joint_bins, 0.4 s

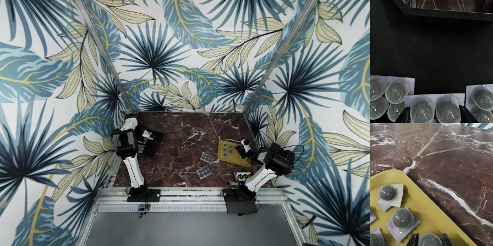R joints -39 108 35 15 -62 -55, 334 -389 29, 75 51 -42, 57 -82 0, 23. L joints 13 124 98 -65 7 117, 400 379 47, -2 -12 -99, -97 25 -1, 49. Camera -103 63 900, 62 -2 -78, -1 -100 2

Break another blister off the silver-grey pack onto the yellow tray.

128 128 128 128 128 128 53 128 127 126 129 127 127 128
